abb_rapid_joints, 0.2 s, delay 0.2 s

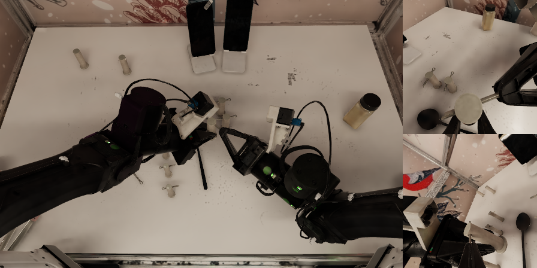R joints 46 94 18 76 1 58, 273 -15 171, 69 72 -2, 37 -38 -85, 3. L joints -34 86 40 13 26 15, 295 21 135, 38 -77 -51, -89 -45 1, 19. Camera 9 30 700, 44 1 -90, 1 -100 -1
T_ROB_R: MoveAbsJ [46.1,94.1,17.8,75.7,0.7,57.6], vmax, fine, tool0;
T_ROB_R: g_MoveTo 2.9;
T_ROB_L: MoveAbsJ [-33.6,85.9,39.8,12.7,25.6,15.1], vmax, fine, tool0;
T_ROB_L: g_MoveTo 19.1;

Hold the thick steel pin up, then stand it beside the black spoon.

T_ROB_R: MoveAbsJ [46.2,96.6,20.0,76.8,0.6,57.5], vmax, fine, tool0;
T_ROB_R: g_MoveTo 0.0;
T_ROB_L: MoveAbsJ [-33.5,85.6,39.4,13.1,24.4,15.1], vmax, fine, tool0;
T_ROB_L: g_MoveTo 0.0;
